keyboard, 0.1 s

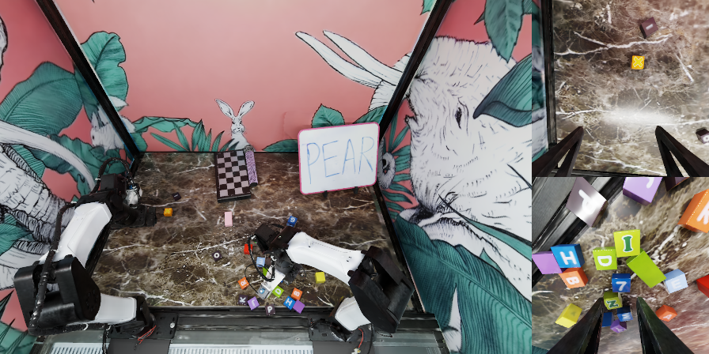R 55 841 261, 1 100 0, -78 1 63, 43. L -436 767 411, -3 96 28, 99 0 10, 93. Camera 895, 0 78 62, 100 0 0

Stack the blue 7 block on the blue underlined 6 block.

R> f8
